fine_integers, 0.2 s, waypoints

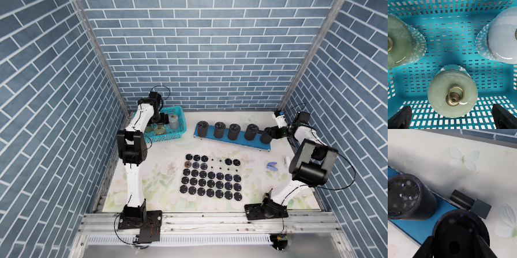R 400 -440 143, 66 20 -73, 25 -97 -4, 43. L 505 242 135, 30 3 -95, 8 -100 -1, 90. Camera -154 53 883, 63 -3 -78, -6 -100 -1
39989,-43996,14306,-27832,-3350,-10972,4337,50453,24178,13518,-30816,-1241,-4802,8980

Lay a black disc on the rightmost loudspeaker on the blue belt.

40733,-44231,15553,-27668,-3600,-11730,3668,50462,24133,13543,-30822,-1272,-4742,8980
